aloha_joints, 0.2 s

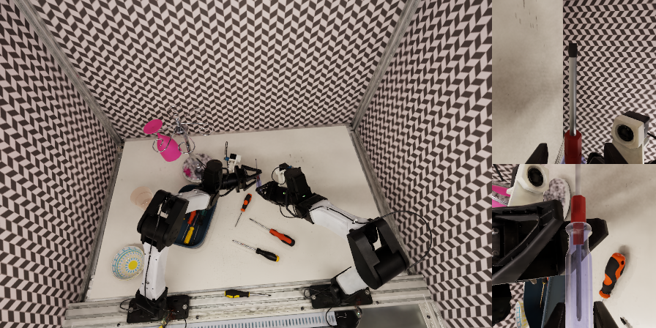R joints 24 89 46 7 -27 52, 351 -69 127, 48 70 -53, 0 -61 -80, 20. L joints -28 125 70 43 48 -80, 421 -63 125, 22 -96 -15, 3 -15 99, 44. Camera -93 -8 993, 55 -1 -84, -7 -100 -3
[-0.495, 2.188, 1.228, 0.746, 0.840, -1.393, 0.49, 0.413, 1.549, 0.796, 0.129, -0.465, 0.909, 0.22]

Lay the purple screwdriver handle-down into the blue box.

[-0.496, 2.189, 1.228, 0.745, 0.838, -1.396, 0.50, 0.413, 1.549, 0.796, 0.129, -0.465, 0.909, 0.00]
